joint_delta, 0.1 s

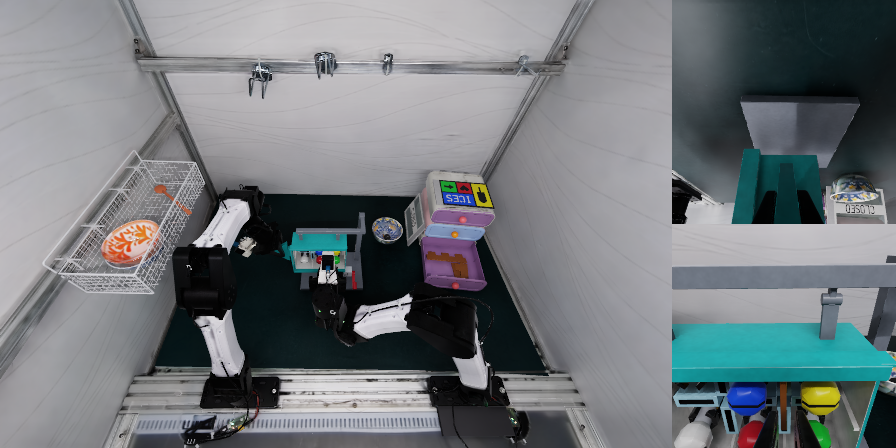R joints 69 119 63 52 69 4, 312 75 180, 100 -1 -3, -1 -100 -1, 12. L joints -2 111 97 -76 24 -92, 363 226 145, -2 -42 -91, 100 0 -2, 10. Camera -125 64 865, 64 -2 -76, -1 -100 1

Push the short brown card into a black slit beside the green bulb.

R491519508522487489499 L500500500500500500490
